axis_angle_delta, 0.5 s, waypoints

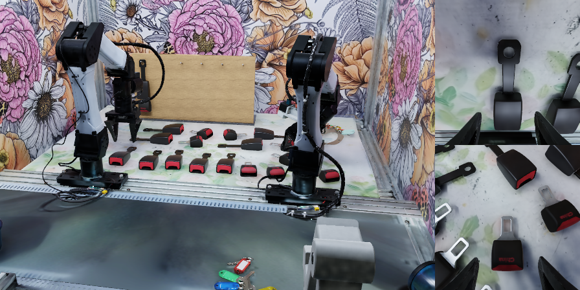R 239 -269 67, 34 52 -79, 84 -54 1, 67. L 208 281 65, -12 -1 -99, 0 -100 1, 59. Camera -1079 -254 595, 91 16 -38, 17 -99 0

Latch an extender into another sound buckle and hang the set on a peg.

right position: 0.0 0.0 0.0; rotation: 0.96 0.08 0.28 0.4; gripper: 6.8
left position: -2.3 0.1 0.2; rotation: 0.08 1.00 -0.04 6.0; gripper: 6.0
